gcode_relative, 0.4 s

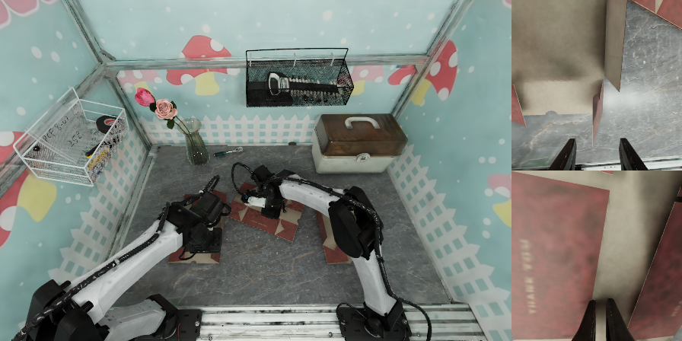R 358 -16 20, 13 6 -99, 96 -25 11, 9. L 195 184 103, 12 -7 -99, -2 -100 7, 38. Camera -52 41 797, 62 0 -78, -1 -100 0

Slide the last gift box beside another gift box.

T1 G91 G1 X-0.5 Y-0.5 Z10.4 A0.0 B0.0 C0.0 S9.5
T2 G91 G1 X-1.3 Y-4.7 Z-26.2 A-0.1 B-1.1 C0.1 S38.9
